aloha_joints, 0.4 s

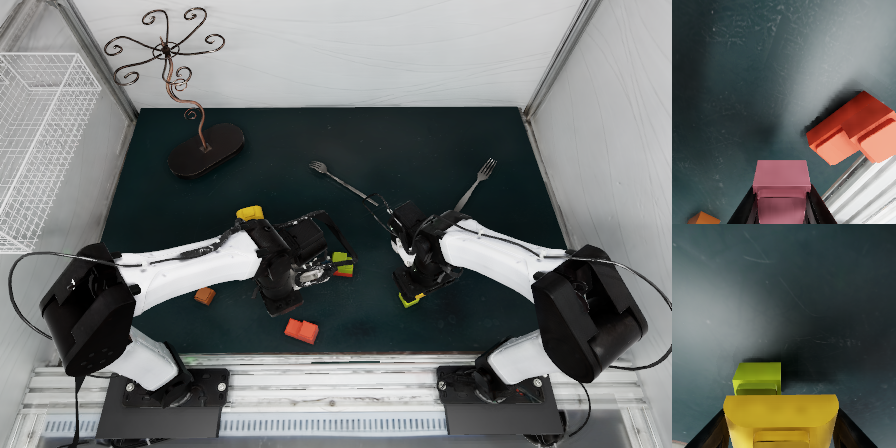R joints 33 86 46 -52 0 9, 190 -185 46, 0 -1 -100, 41 -91 1, 63. L joints -52 91 58 -58 0 12, 158 103 71, -2 2 -100, -90 -43 0, 31. Camera -115 -15 861, 50 1 -87, -1 -100 -1
[-0.911, 1.592, 1.016, -1.019, -0.008, 0.210, 0.33, 0.568, 1.494, 0.811, -0.904, 0.007, 0.150, 0.67]

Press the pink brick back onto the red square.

[-1.084, 1.558, 1.061, -1.073, 0.003, -0.704, 0.00, 0.568, 1.498, 0.811, -0.904, 0.007, 0.150, 0.24]
